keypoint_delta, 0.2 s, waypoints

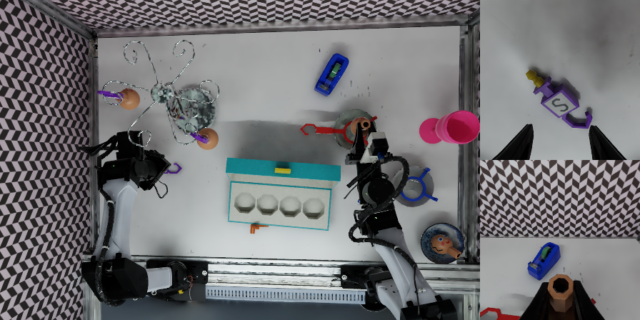R 228 898 61, -4 21 98, 100 0 4, 23. L -345 1020 -54, 5 100 -4, 64 0 77, 51. Camera 1071, -10 99 -2, 100 10 0

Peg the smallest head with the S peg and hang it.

R500500500506500500494500500 L496489499526496482478504531
